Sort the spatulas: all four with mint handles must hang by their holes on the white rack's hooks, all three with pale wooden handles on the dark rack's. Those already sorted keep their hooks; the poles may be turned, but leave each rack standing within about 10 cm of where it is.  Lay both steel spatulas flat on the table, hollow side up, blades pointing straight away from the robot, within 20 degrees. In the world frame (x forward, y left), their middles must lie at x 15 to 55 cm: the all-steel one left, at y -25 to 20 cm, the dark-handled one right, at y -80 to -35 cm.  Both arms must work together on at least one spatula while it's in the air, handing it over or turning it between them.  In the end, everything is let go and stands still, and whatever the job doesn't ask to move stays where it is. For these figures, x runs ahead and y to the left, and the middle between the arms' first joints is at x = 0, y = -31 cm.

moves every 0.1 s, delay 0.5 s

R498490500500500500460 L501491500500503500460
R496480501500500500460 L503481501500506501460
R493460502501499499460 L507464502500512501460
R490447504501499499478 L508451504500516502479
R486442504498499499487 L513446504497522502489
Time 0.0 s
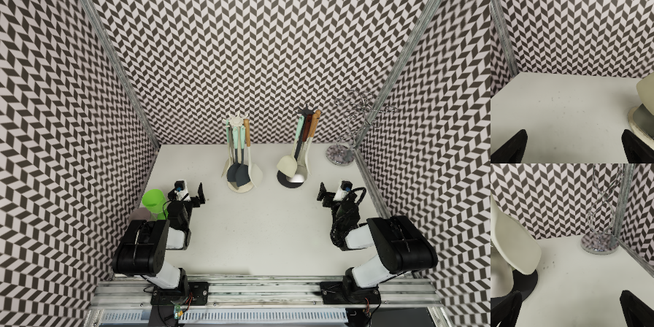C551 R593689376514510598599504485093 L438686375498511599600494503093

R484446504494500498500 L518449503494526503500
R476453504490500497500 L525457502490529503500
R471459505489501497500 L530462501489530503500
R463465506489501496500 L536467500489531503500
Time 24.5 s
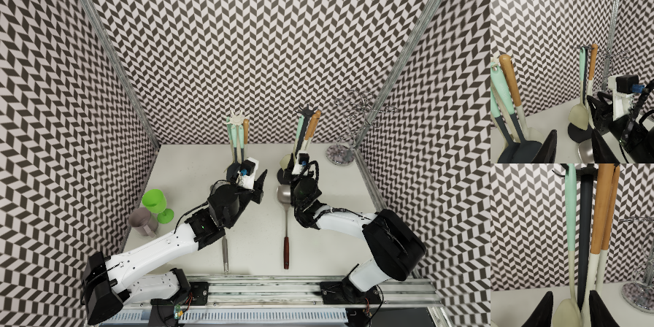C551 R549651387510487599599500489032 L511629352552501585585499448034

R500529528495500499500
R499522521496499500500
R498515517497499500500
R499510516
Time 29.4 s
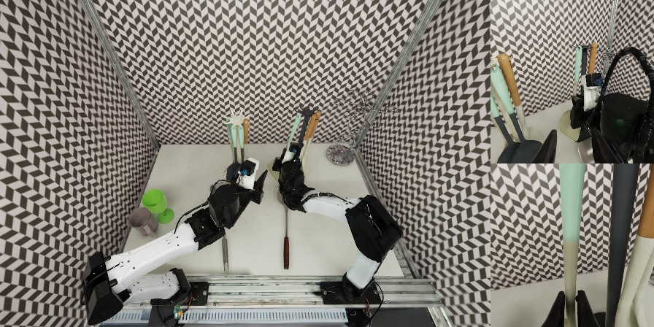C551 R538658399510504599598514489009 L511629352553502585585499447034

R485484469509476500491
R481479468510473502491
R479481468510472502491
R479485468509471501491
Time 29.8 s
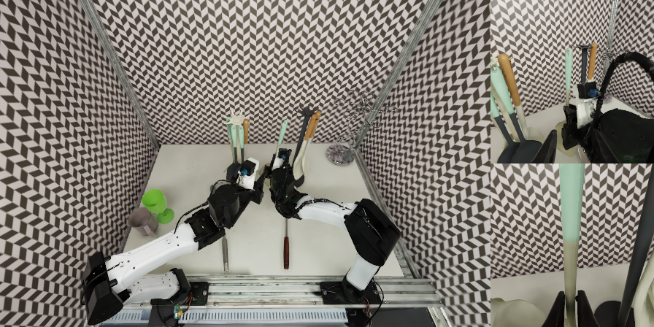C551 R530662391503505600600507497009 L511629352553502585585499447034

R480487469509472501491
R483486472509475501491
R487484476509479502491
R489483479508482502491
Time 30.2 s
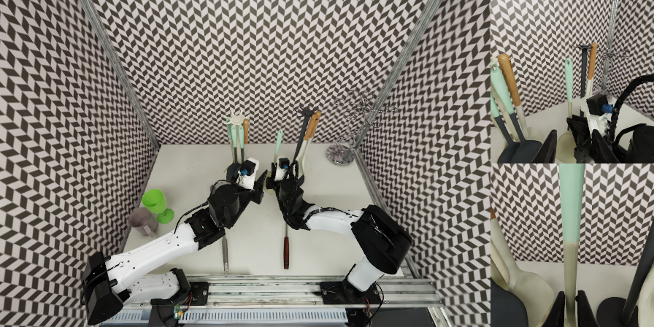C551 R525664382476501597597504524009 L511629352553502585585499447034

R492482481508485502491
R493483482507488502491
R495484483507489502491
R496485484506490502491
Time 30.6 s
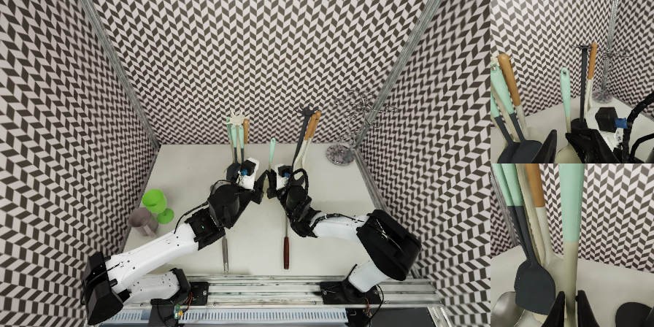C551 R521666377457500590590503543009 L511629352553502585585499447034

R497485484506490502491
R499484487506492502491
R500484490506495502491
R502484492506497502491
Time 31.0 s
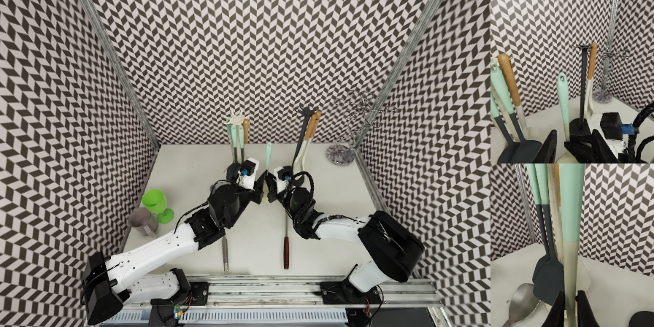C551 R517666373444498583583502556009 L511629352553502585585499447034

R503485493505498502491
R503485494505499502491
R504486494505500502491
R503487495504500502491
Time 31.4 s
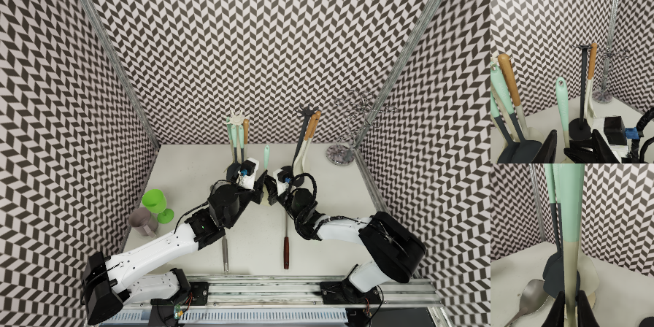C551 R516666371439498579579501561009 L511629352553502585585499447034

R502491497503500502491
R500496499
hold
R499503500
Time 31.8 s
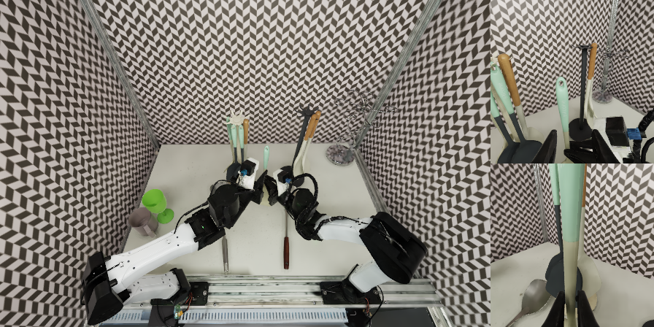C551 R516664370438496578578500562009 L511629352553502585585499447034

R499503500
R499503500
R500503500
R500502500
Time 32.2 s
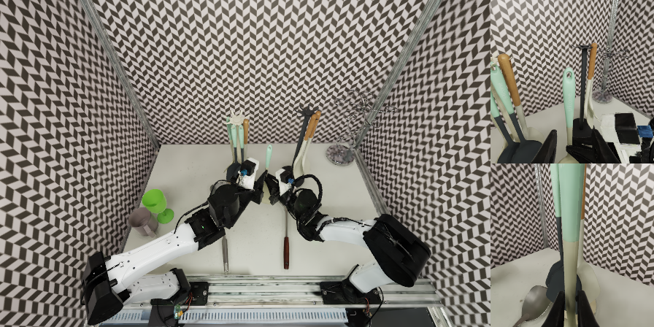C551 R517661369438492578579500562009 L511629352553502585585499447034

R500502500
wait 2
L504503510
L508507520
L512509528
L512509528
L509501518502502498500
L508495514502502497500
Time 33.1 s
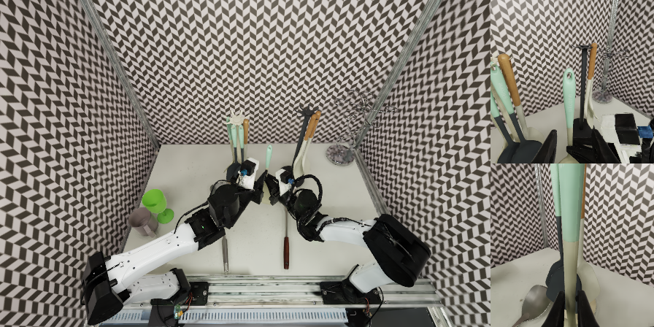C551 R517661369438492578579500562009 L512629353552502585585499448034

L508492513503502497500
L507493511502502498500
L507497510
L506498509
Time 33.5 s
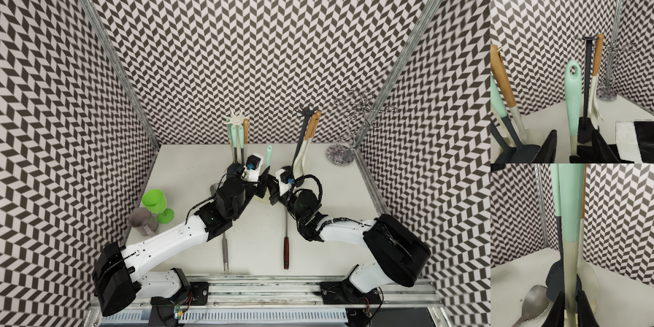C551 R517661369438492578579500562009 L515635361552505586586500448034

L506498510
L504499508
L504499508
L505497508
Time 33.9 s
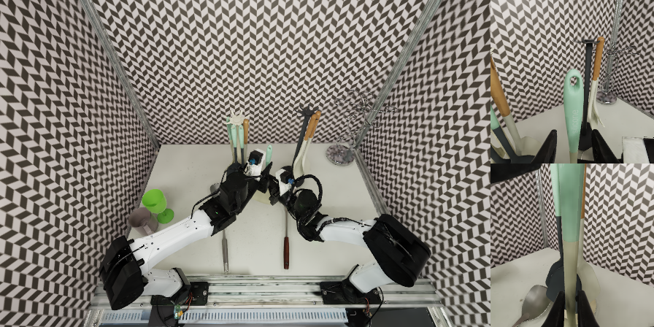C551 R517661369438492578579500562009 L517633364553503585585500447034

L505497510
L505498509
L503499506
L501499504
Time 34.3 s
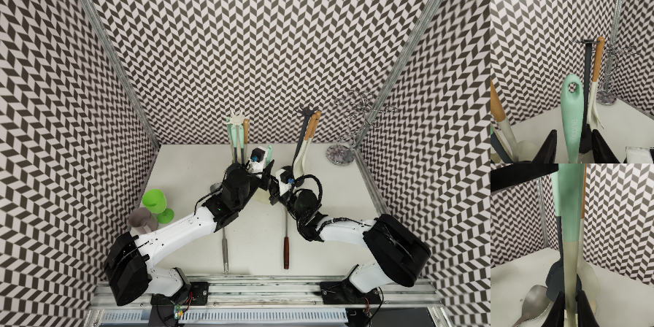C551 R517661369438492578579500562009 L518633366553504585585500447034

L500498503
L500498503
L500499502
hold
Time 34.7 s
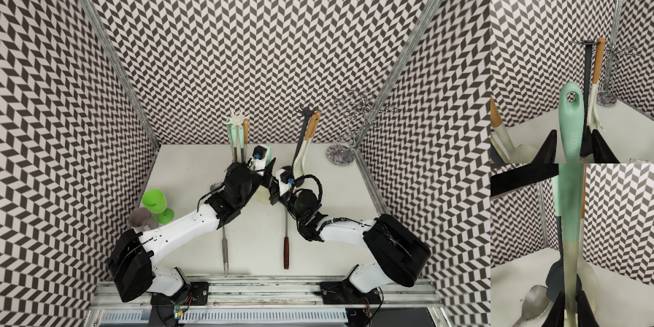C551 R517662369438492578579500562009 L520633368553504584585500447034

hold
L500500501501499500467
L500501501500499500467
L501501500500500500483
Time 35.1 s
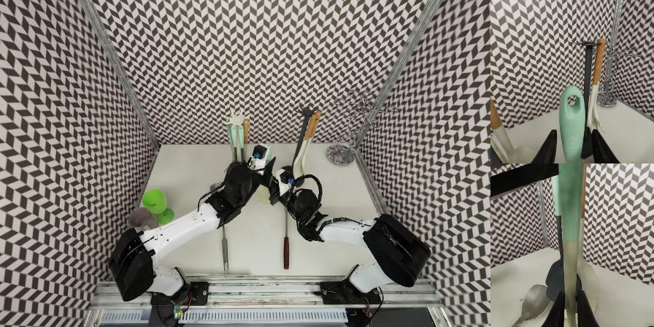C551 R517662369438492578579500562009 L520633369553503584585499447034

L500501500500500500483
L500501500500500500484
hold
hold
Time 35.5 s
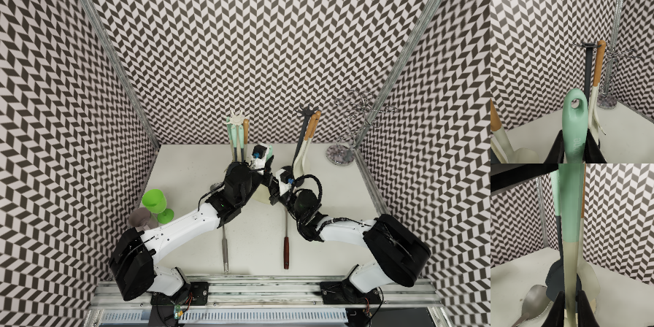C551 R517662369438493578579500562009 L520632369553502585585499447018

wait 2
R500500500500500500522
R500500500500500500522
R500500500500500500518
hold
L499498499
L499498499
R505500493 L499498499
R511500487
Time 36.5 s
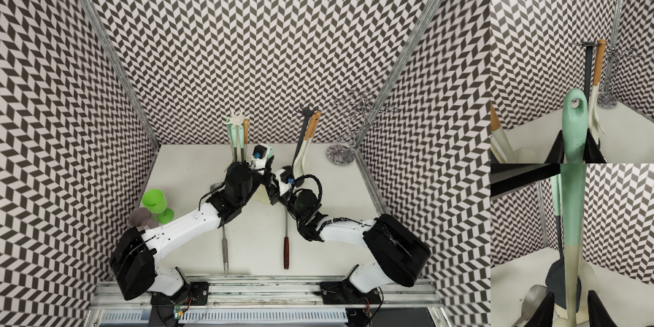C551 R517662369439493579579500562030 L520633369553502584585500447018

R519499478 L499498499
R523495472500499500500
R512486489499495499500 L495498493
R498481508497491497500 L491497486
R491487518496491496500 L490496484
R485485521495489495500 L482490488499500501490
R483488521493487493500 L477488492498502503490
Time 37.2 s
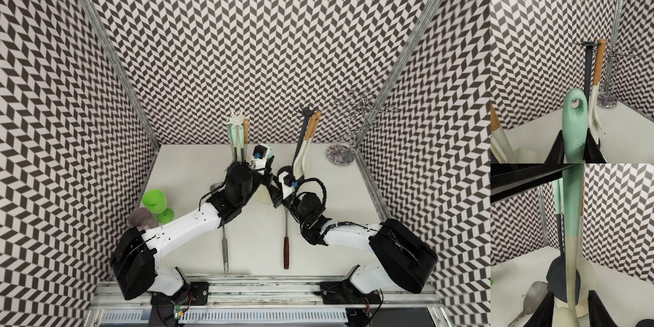C551 R522660363438491578578500562030 L520633369553502584585500447018

R484490521493487493500 L476492495496502504490
R486488520493487494500 L470495504495505505490
R486491518492486494500 L469497510493507506490
R485490520492486493500 L466496514493510506490
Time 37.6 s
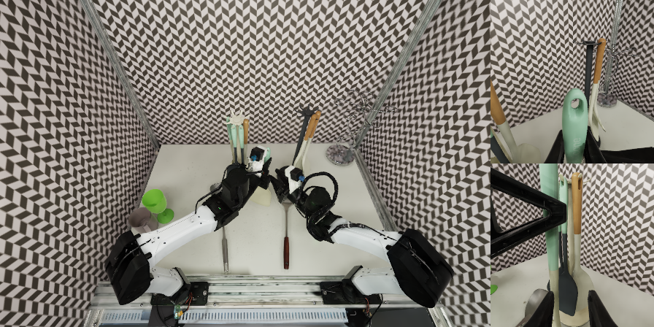C551 R521651367434490574575499566030 L517632366553501585585499447018

R489496513493489495500 L480494505495510504490
R489495512493489495500 L482494502496512503490
R490495514493488494500 L481495504496513503490
R490487521493487494500 L472494511496513503490
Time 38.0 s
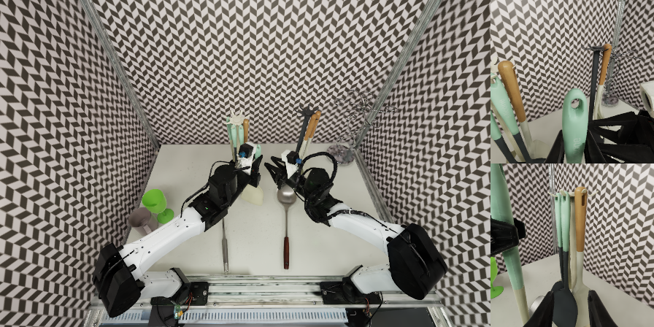C551 R517642377425494566566498575030 L504629370554506584584500446018

R493491514495490495500 L480493507498511502490
R493495510494490495500 L485497506498513502490
R492498510493489495500 L485503508497515503490
R492492517494488495500 L475504515496515503490
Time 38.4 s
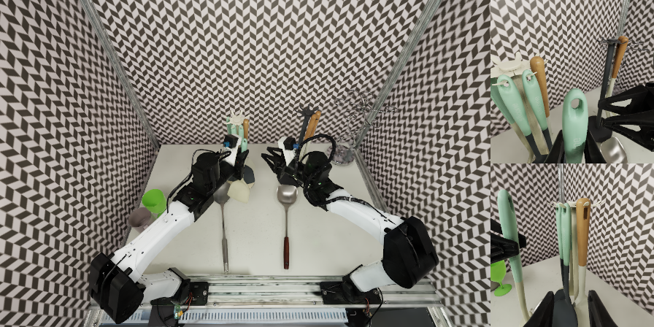C551 R514636382419498558558499581030 L494629374558512580581500441018

R495496513495491496500 L482502511497511502490
R496500507495492496500 L486500509498513501490
R495504504495493496500 L487500508498514501490
R496501506496493497500 L481498513498513501490
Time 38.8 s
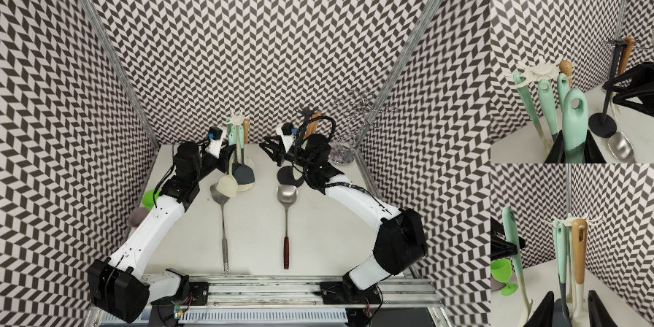C551 R512630386414501551551499586030 L486627378563512576577501436018

R498501507496495497500 L482500511498510501490
R500505504496496497500 L493501509497511501490
R500506502497498498500 L500502508497510501490
R500508501497498498500 L502502510497509501490
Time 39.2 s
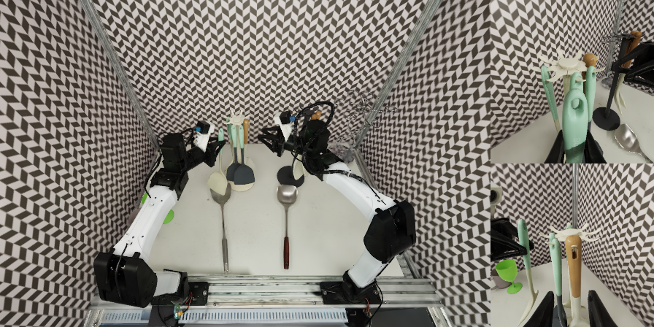C551 R510626391410503544544500590030 L475627385569514571572501430018

R500507501497499498500 L501504508497506501490
R500507502498499498500 L504504505496505500490
R500507502 L507503502497503500490
R501505502 L509503502497503500490
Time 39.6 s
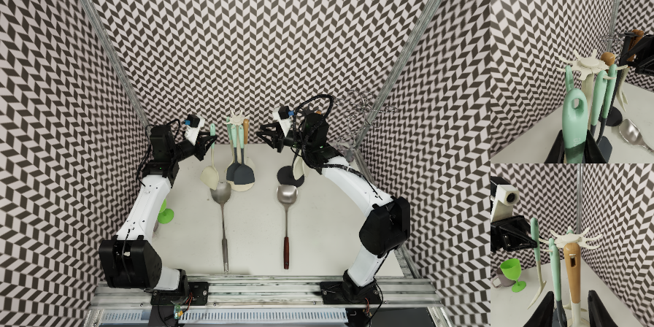C551 R510625392409504541541500591030 L471627390574515566567502425018

R501503502 L511503502497502500490
L512503504497502500490
L512503503
L508502503
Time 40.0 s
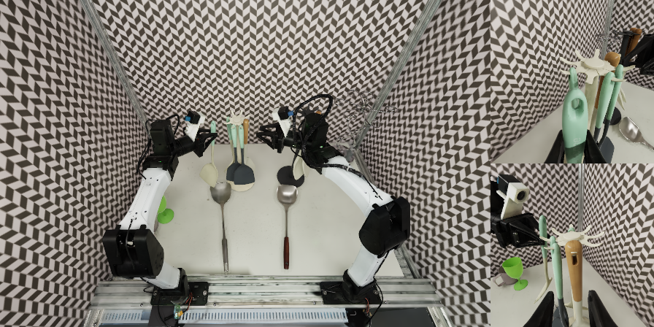C551 R509626392409505540540501591030 L471627392575516564565501424018

L505502503
L504502503
L504501503
L503502502
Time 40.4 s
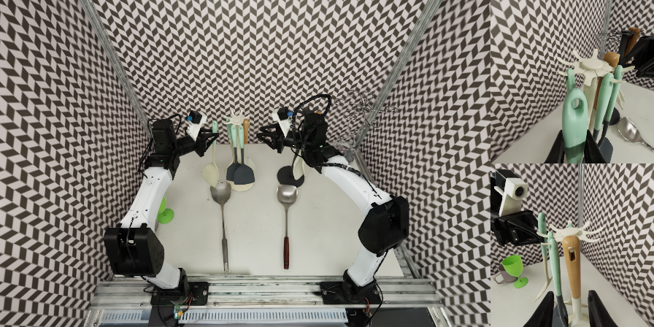C551 R510627392409507540540501592030 L473628392576516562563501422018

L502502501
L501502500
hold
hold
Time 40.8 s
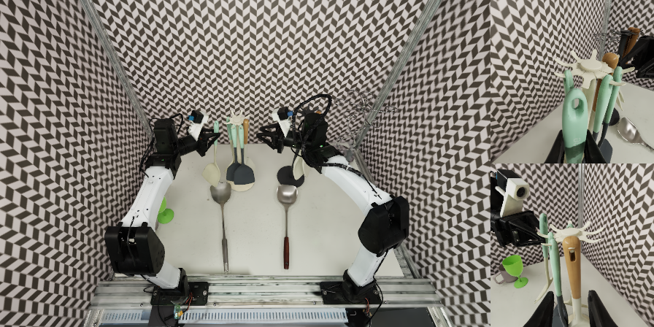C551 R510627392409507540540501592030 L474628392576517562563501422018

hold
hold
R493506504502499500500
R487512509504497499500
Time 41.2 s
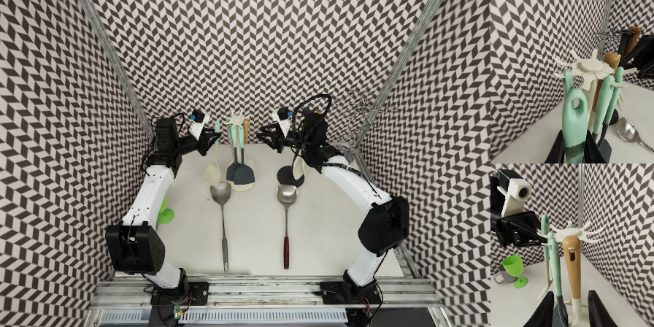C551 R510627392409507540540501592030 L474628393576518562563500422018

R481515512505496498500
R479514511506496498500
R483505504505497499500
R482497499506497500500
R483493500505498501500
R486494500505498501500
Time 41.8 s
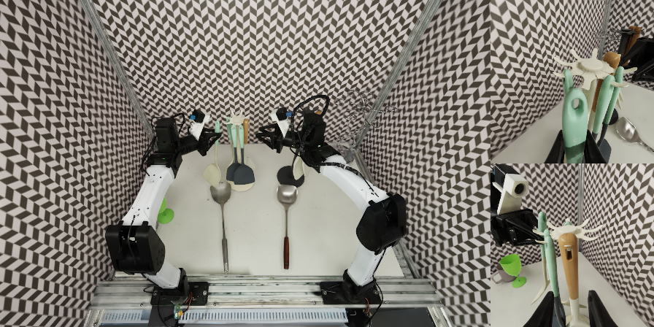C551 R507632396408508539539500592030 L474628393576518562563500423018

R486498501503499501500
R487500502
R486498502
R488497501
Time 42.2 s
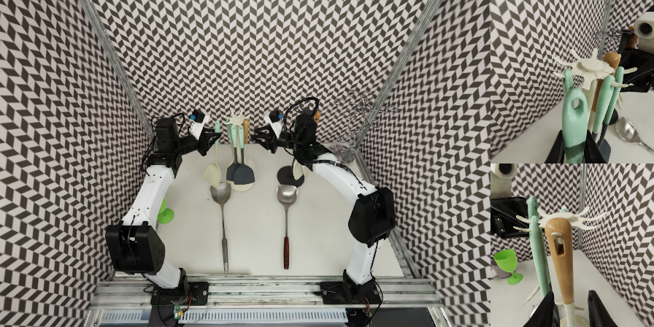C551 R504633398408508537537497593030 L474628393576518562563500423018

R488497501
R488498502
R487499502
R489501502
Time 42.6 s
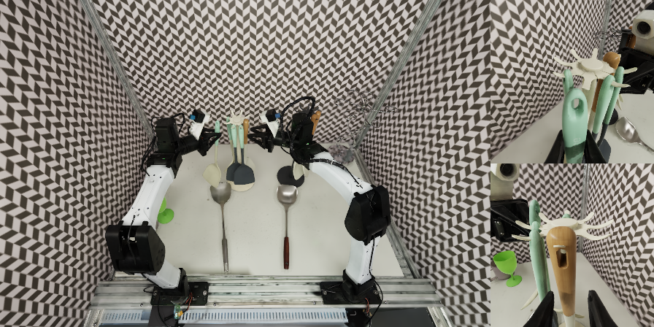C551 R501633399407507536536496593030 L474628393576518562563499423018

R492502501
R494501500
R495501500
R495501499
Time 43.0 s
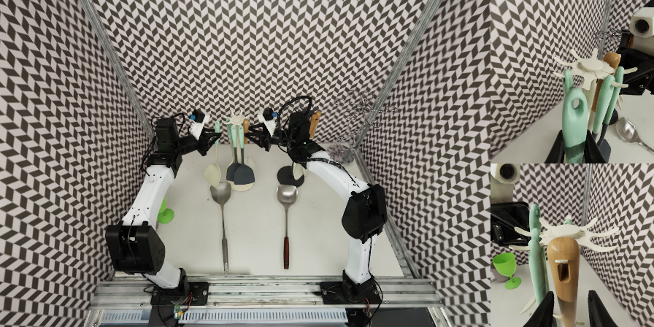C551 R498632399407506535535495593030 L474628393576518562563499423018

R495501499
R496501499
R497501500
hold
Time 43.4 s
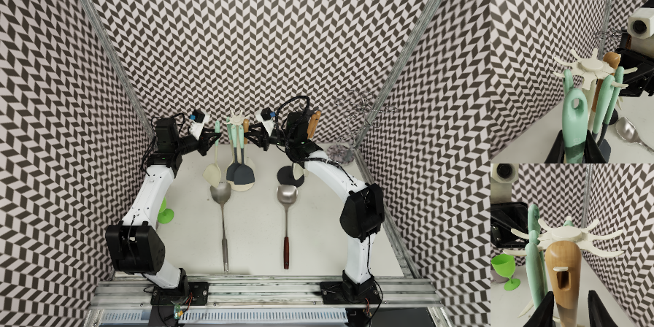C551 R497632399407506536535495593030 L474628393576518562563499423018

hold
hold
hold
hold
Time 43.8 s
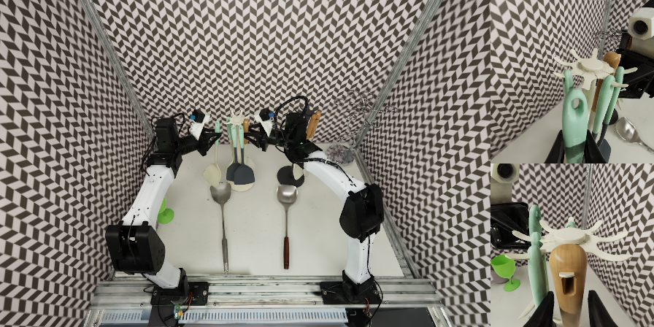C551 R496632399407506536536495593030 L474628393576518562563499423018

R500499499500500500470
R500499498501500500470
R500499498501500500481
R500499498501500500481
R503495497501500499481
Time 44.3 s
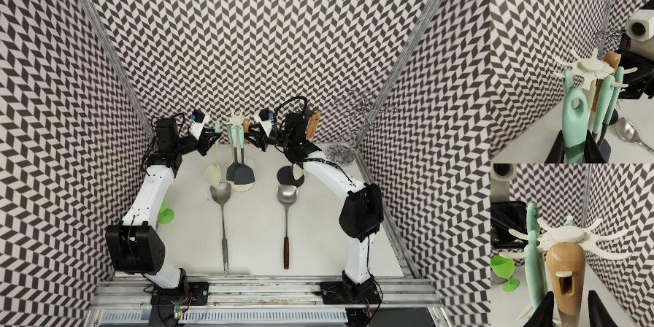C551 R496633399407506536536495593030 L474628393576518562563499423018

R506491496
R512489494500500498490
R518487492
R526486488499500497490
R532485486500500497490
R539484483499503497490
R542484483498505497490
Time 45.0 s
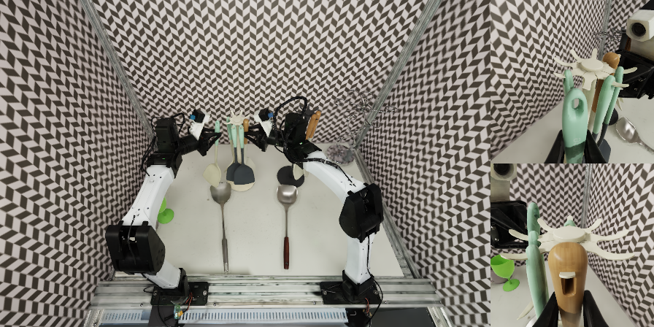C551 R496633399407507536536494593019 L474628393576518562563500423018

R540485485496512498490
R535481486496517500490
R531481488496522501490
R530481492496525502490
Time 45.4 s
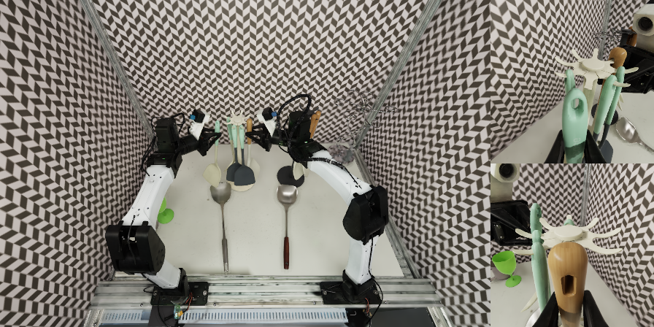C551 R502630397408510538537495593019 L474628393576518562563500423018

R528484494496527503490
R526487494496528503490
R527490495496529503490
R529490496497529502490
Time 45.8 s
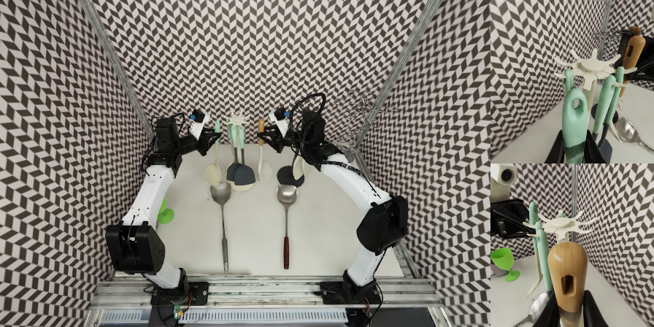C551 R513628394414515549550498587019 L474628393576518562563500423018

R532490497499530502490
R533491497500531502490
R534492496500531502490
R535492496501531502490
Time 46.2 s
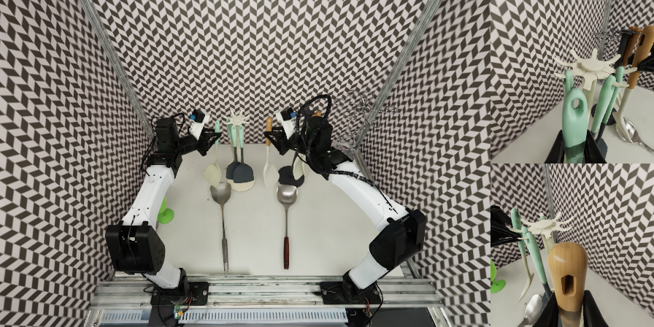C551 R519626392431518570572502570019 L474628393576518562563500423018

R538492495501531502490
R540493494502532502490
R542493493502532501490
R544494492502532501490
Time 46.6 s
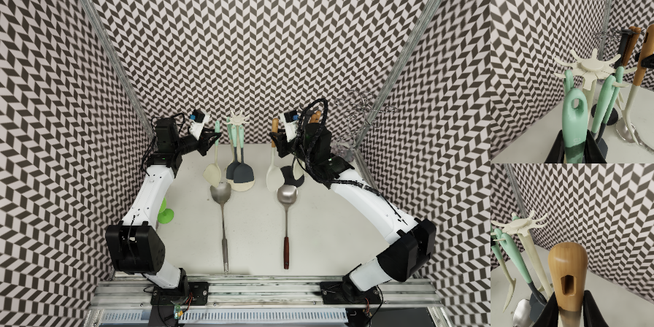C551 R524627391450520584586502551019 L474628393576518562563500423018

R546495492502531501490
R546496492502530502490
R537494492503523502490
R531494496503517502490
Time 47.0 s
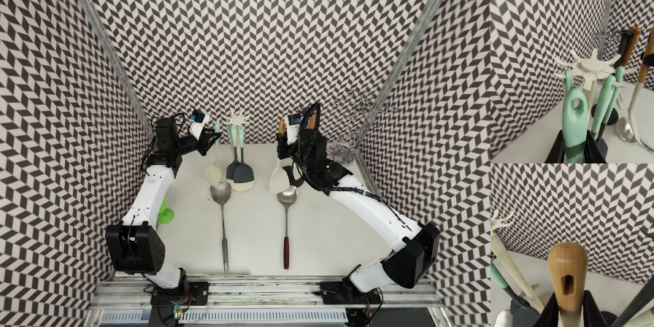C551 R533628390478521595597500522019 L474628393576518562563500423018

R526495500503513502490
R524496502502511502490
R521497503502509502490
R518498505502507502490
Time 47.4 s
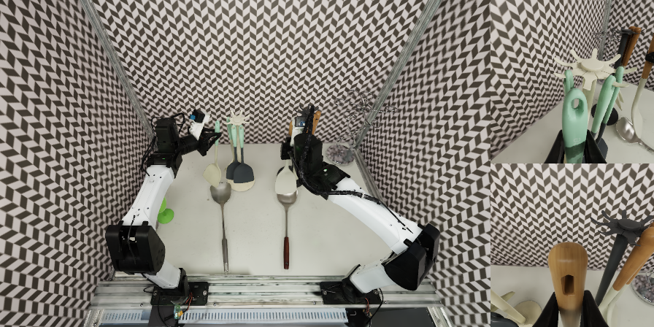C551 R542628389501521598600499500019 L474628393576518562563500423018

R515499508502505502490
R513499509502504502490
R511499511502503502490
R509498510502502502490
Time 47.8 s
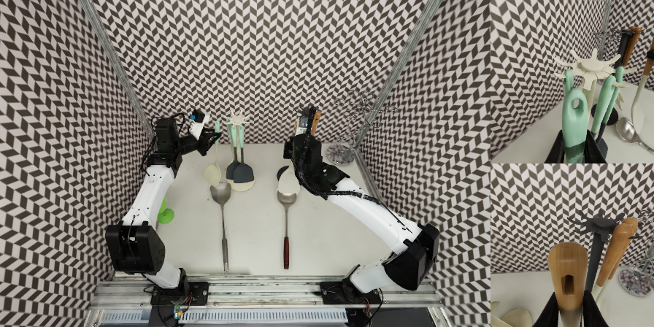C551 R546628389510519598600498490019 L474628393576518562563500423018

R507495507503501503490
R505492504503501503490
R504490503504500503490
R504491503504500503490
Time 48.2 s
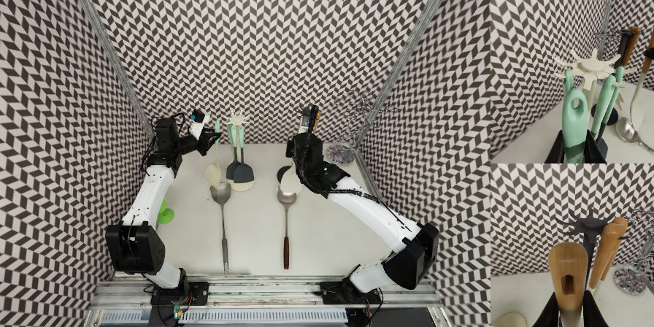C551 R549630391513520597599498488019 L474628393576518562563500423018

R503491503504500503490
R503492502503500503490
R502495501
R501496500
